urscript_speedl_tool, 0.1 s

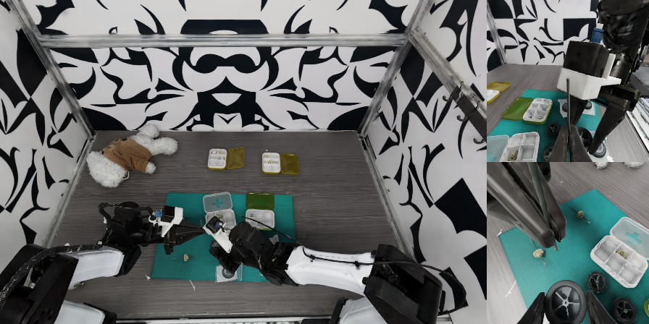R -60 787 318, -65 63 42, 55 2 83, 38. L -106 725 335, 99 8 10, 10 -1 -100, 1. Camera 892, 1 79 62, 100 -2 0

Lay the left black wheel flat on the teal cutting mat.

speedl(in_tool([-0.047, 0.026, 0.023, -0.58, -0.12, 0.51]), a=5) # right
rq_move(168) # right
speedl(in_tool([0.002, -0.001, 0.003, 0.00, 0.00, 0.00]), a=5) # left
rq_move(255) # left
